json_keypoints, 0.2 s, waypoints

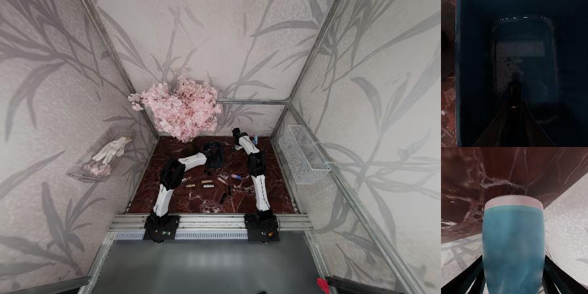R 539 -303 113, 35 -68 -65, 93 17 32, 73. L 423 27 43, 49 2 -87, 0 -100 -2, 19. Camera -131 -36 899, 64 -2 -77, -1 -100 2
{"right": {"points": [497.2, -221.4, 191.0, 495.6, -310.7, 98.2, 582.3, -294.6, 128.0]}, "left": {"points": [364.2, 24.5, 147.8, 423.3, 7.4, 43.0, 423.1, 46.3, 43.7]}}

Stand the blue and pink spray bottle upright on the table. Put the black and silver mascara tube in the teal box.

{"right": {"points": [496.9, -212.9, 180.9, 499.7, -314.2, 107.7, 565.8, -291.6, 112.4]}, "left": {"points": [371.5, 25.2, 146.7, 434.4, 15.0, 44.2, 433.8, 40.6, 44.5]}}
